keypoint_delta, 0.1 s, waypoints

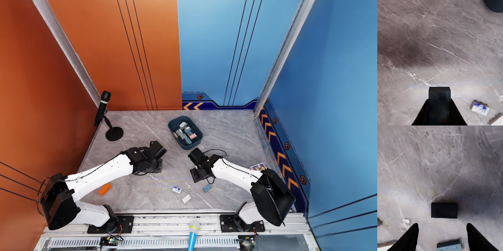R 56 822 349, -13 96 26, 92 2 40, 63. L -175 755 363, 3 93 37, 100 -2 -4, 23. Camera 874, 0 76 64, 100 1 0

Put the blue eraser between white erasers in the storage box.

R501503499504500511498498504 L483446550507502482534501499
